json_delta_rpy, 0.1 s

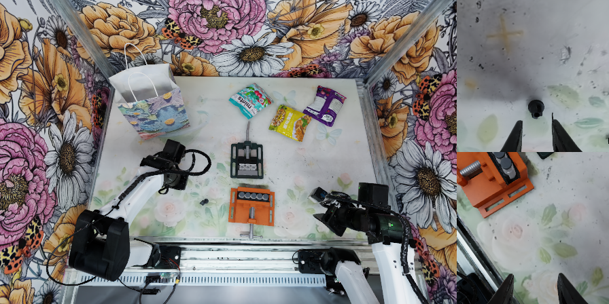R 161 -249 133, 26 39 -89, 82 -57 -1, 42. L 258 238 40, 8 -2 -100, -18 -98 0, 28. Camera 58 51 912, 35 0 -94, 4 -100 1

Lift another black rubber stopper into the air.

{"right": {"grip": 0.46}, "left": {"position": {"x": 0.2, "y": 0.0, "z": -4.5}, "rotation": {"roll": 0.2, "pitch": 1.1, "yaw": 0.3}}}
